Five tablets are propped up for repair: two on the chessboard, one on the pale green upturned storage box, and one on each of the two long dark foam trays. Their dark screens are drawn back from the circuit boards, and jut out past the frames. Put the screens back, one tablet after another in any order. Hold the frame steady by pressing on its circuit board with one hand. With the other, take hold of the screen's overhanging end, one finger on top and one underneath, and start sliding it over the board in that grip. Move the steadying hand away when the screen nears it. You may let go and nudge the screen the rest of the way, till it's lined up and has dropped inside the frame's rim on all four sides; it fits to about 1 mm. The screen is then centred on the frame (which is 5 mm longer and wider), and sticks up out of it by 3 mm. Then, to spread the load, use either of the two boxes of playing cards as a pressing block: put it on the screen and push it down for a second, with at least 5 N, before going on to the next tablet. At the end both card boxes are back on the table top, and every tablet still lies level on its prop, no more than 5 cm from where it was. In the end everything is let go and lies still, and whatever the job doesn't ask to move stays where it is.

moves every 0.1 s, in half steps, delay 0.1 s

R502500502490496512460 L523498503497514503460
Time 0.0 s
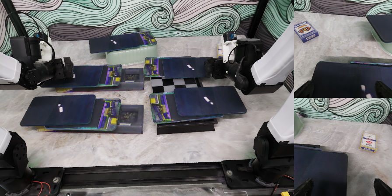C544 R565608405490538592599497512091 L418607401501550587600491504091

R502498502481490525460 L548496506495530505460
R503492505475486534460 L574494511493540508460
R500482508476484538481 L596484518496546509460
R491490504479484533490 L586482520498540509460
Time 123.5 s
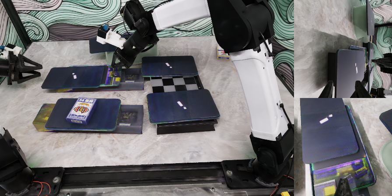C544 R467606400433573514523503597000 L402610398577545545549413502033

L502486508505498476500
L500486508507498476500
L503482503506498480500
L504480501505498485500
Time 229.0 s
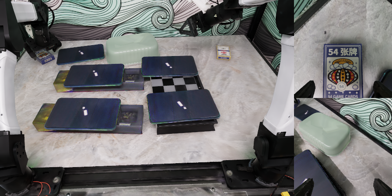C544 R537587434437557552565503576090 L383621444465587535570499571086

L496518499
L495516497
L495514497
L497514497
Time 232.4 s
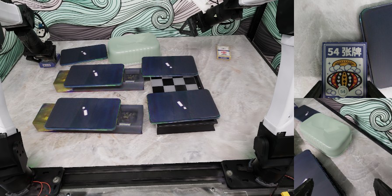C544 R537587434437557552565503576090 L392623433501592538600499500061

L567412506525572493490
L568412502525572491490
L567414500524572489490
L567416498524570489490
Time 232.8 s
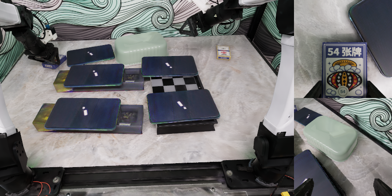C544 R537587434437557552565503576090 L397623431513592536596498471061

L567416498522570487490
L567418498522570487490
L567422500521570485490
L566434502523570485490
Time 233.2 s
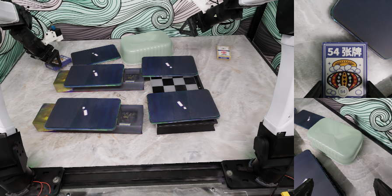C544 R537587434437557552565503576090 L402621427525592530583495445061

L564446502521568485490
L563458497517568486490
L560460495515564484490
L553454499515550484490
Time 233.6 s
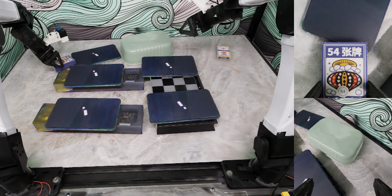C544 R537587434437557552565503576090 L406621426535591523563495423061

L552458495513544483490
L552462493511540483490
L552466493509540484490
L550468493506536482490
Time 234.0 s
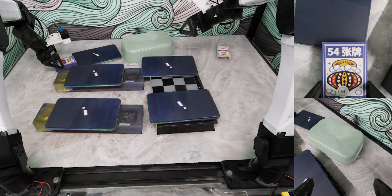C544 R537587434437557552565503576090 L408621425539590518547497412061

L549472489504540483490
L550476485502544481490
L549478481500542482490
L548476477498532482490
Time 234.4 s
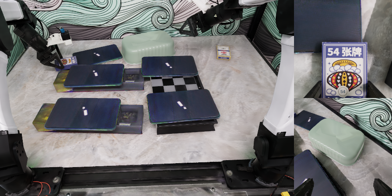C544 R537587434437557552565503576090 L409622427542590514532500405061

L546476476497520484490
L542476477495514485490
L537476480495508487490
L535474484497506486490
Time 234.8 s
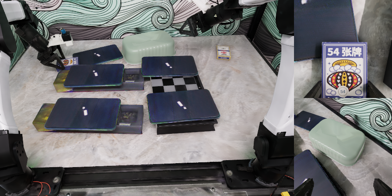C544 R537587434437557552565503576090 L411622426544589510524500403061

L533474485497506486490
L532476485497504486490
L525476491497502488490
L514478499502500489490
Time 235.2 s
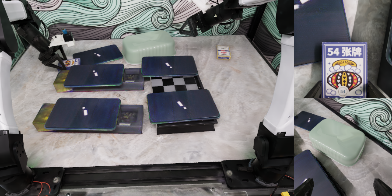C544 R537587434437557552565503576090 L414621423546588506521496402061

L503480505505498493490
L496482509505498497490
L496486509506498499490
L496486509506498501490
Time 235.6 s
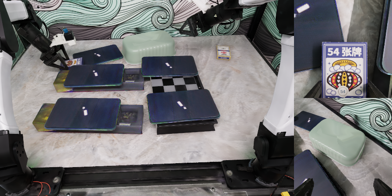C544 R537587434437557552565503576090 L417621422550586505520494402061

L496488509507498503490
L494488510505498503490
L495490507
L495490507
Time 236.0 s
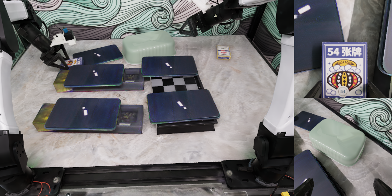C544 R537587434437557552565503576090 L417620423550586505520494402061

L495490505
L495490505
L497490505
L497490503
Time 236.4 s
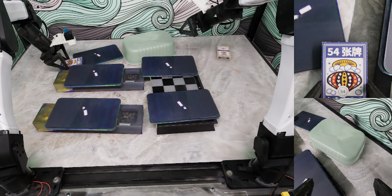C544 R537587434437557552565503576090 L417620423550586506520495402061

L497492503
L497494503
hold
hold
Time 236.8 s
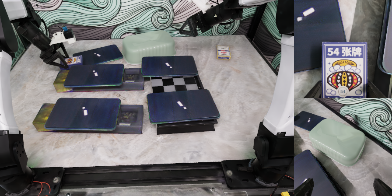C544 R537587434437557552565503576090 L417619424550586507520496402061

L498504498
L498504498
L498504498
L499504496
L499506496
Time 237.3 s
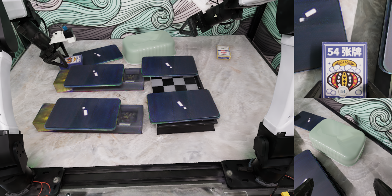C544 R537587434437557552565503576090 L416618424550586508520497402061

L499506496
L499506496
R503498522500498502460 L496484501498496500490
R507496543501498504460 L491462504498492500490
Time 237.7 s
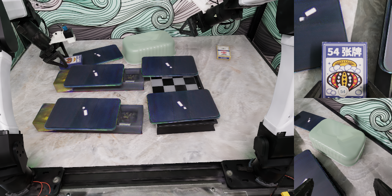C544 R537587434437557552565503576081 L416618424549587508521497402061

R505498571503496503460 L481446514498482500490
R508504582501496506460 L472444520498472500490
R507508562501496504460 L476466511496474499490
R503518559499496504478 L472488510491470498490
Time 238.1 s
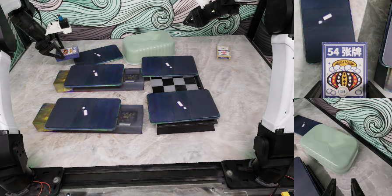C544 R538586445436555553565502576013 L413609428547587514529500404061

R499522560499496504500 L468496515491466498490
R498518556 L473496518496470499490
R495536554499496504500 L467504528498466500490
R495548552499496504500 L460514533500462500490
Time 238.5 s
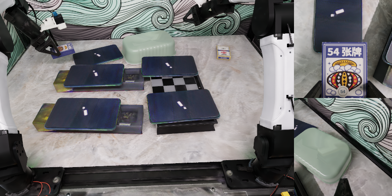C544 R537589455434554553564502577000 L409608429546587517543496410061

R496540546 L466514532502468502490
R493554542499496504500 L464530534504468501490
R490558541501496506500 L464538532504468501490
R490544537503496505500 L472532531506474501490
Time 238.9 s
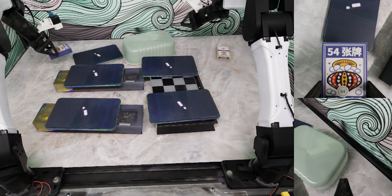C544 R536597462433553552563503578000 L404611431543588522557493418061

R488550527503496505500 L476526530509482502490
R488544521505496505500 L480518531513488503490
R489536523507498505500 L486520528513490503490
R489532523507498505500 L489520523511492504490
